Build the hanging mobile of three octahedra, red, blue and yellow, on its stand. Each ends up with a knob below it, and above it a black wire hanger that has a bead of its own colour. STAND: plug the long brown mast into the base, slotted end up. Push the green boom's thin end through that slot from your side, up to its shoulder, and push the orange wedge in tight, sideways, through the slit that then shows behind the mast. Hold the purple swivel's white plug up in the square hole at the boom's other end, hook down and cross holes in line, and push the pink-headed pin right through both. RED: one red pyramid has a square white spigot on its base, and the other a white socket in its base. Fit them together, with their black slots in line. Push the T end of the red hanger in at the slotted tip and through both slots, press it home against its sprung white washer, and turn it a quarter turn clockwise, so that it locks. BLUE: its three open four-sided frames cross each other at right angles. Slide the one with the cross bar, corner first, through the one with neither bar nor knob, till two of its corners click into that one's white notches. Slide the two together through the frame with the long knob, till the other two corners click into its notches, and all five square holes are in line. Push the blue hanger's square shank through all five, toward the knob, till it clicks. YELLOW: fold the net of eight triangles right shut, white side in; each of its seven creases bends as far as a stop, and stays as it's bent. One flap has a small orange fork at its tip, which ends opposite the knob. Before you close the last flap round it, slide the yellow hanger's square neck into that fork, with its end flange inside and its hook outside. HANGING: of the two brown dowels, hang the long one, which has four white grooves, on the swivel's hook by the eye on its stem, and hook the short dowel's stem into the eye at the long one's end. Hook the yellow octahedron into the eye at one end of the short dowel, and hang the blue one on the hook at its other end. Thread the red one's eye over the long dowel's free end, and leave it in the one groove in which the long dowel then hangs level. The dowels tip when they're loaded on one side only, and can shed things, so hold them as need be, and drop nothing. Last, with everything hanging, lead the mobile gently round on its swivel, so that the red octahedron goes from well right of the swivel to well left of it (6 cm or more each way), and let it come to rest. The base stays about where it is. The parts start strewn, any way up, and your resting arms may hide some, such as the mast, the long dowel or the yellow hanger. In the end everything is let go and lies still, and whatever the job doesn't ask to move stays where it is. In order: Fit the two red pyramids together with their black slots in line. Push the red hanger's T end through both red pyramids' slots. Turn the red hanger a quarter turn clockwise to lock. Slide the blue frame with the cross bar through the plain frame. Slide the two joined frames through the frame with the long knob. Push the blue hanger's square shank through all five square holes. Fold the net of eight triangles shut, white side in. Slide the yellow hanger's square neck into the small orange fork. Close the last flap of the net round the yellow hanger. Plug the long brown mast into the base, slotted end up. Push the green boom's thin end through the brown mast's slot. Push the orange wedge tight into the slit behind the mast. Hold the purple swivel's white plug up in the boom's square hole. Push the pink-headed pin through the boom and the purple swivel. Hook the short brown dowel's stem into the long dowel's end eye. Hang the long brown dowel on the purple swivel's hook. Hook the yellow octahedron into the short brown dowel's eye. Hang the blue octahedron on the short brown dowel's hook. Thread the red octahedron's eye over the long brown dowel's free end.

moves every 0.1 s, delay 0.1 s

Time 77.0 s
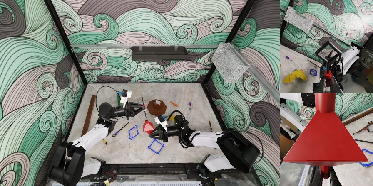C549 R512676326402513487495548587013 L505635347598484510502453412010

L500510500499498498491
L500509499
L501508498
L501509497
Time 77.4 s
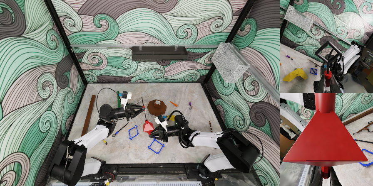C549 R512676326402513487495548587013 L506637347598484510502452412010

L501506499
L500504500
L500502501
hold
